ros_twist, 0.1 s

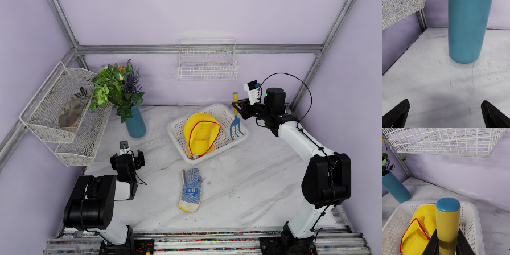R 513 -147 262, 71 62 -33, 59 -78 -21, 21. L 382 353 74, 89 27 -36, 26 -96 -9, 93. Camera -126 63 877, 64 -1 -77, -2 -100 0

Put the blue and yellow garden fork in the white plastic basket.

right_twist: {linear: {x: 0.009, y: 0.022, z: -0.155}, angular: {x: -0.06, y: 0.03, z: -0.30}}
right_gripper: {position: 0.000}
left_twist: {linear: {x: 0.029, y: -0.007, z: 0.025}, angular: {x: 0.00, y: -0.16, z: -0.09}}
left_gripper: {position: 0.093}
